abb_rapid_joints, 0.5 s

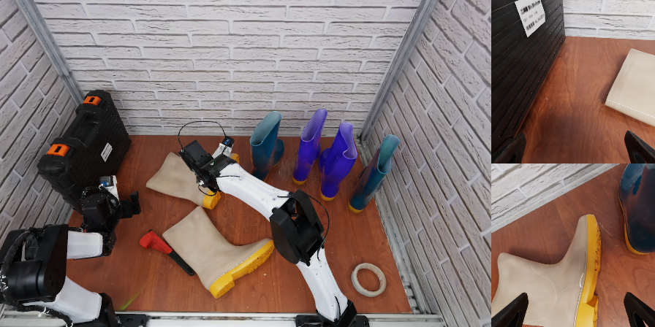R joints 46 127 114 -44 33 62, 447 29 157, 70 -5 -71, -33 -91 -26, 94. L joints 8 90 22 43 1 0, 382 356 83, 90 12 -43, 13 -99 0, 94. Camera -114 -58 892, 62 -1 -78, 0 -100 1
T_ROB_R: MoveAbsJ [46.3,127.1,113.8,-43.5,32.9,62.0], vmax, fine, tool0;
T_ROB_R: g_MoveTo 93.8;
T_ROB_L: MoveAbsJ [8.4,90.1,21.7,43.0,0.6,0.5], vmax, fine, tool0;
T_ROB_L: g_MoveTo 93.8;

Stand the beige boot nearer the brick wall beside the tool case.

T_ROB_R: MoveAbsJ [43.4,138.2,130.5,-56.4,29.7,66.6], vmax, fine, tool0;
